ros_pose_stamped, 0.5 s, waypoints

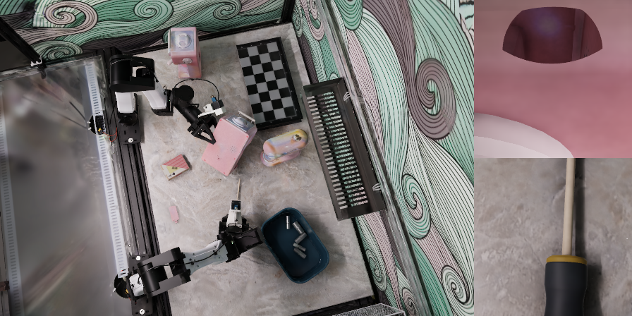R 347 -115 15, 8 61 -79, 98 -19 -5, 39. L 317 159 110, 59 -79 -14, -44 -46 77, 46. Camera 343 -236 1417, 3 23 -97, 99 -13 0
right_pose: {position: {x: 0.3472, y: -0.1154, z: 0.0148}, orientation: {x: -0.735, y: -0.596, z: -0.234, w: 0.223}}
right_gripper: {position: 0.0394}
left_pose: {position: {x: 0.3172, y: 0.1587, z: 0.1104}, orientation: {x: 0.755, y: -0.014, z: 0.401, w: 0.518}}
left_gripper: {position: 0.0464}

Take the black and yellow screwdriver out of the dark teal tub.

right_pose: {position: {x: 0.3518, y: -0.1115, z: 0.0229}, orientation: {x: -0.657, y: -0.551, z: -0.390, w: 0.335}}
right_gripper: {position: 0.0404}
left_pose: {position: {x: 0.3162, y: 0.1557, z: 0.1085}, orientation: {x: 0.758, y: -0.014, z: 0.395, w: 0.519}}
left_gripper: {position: 0.0014}
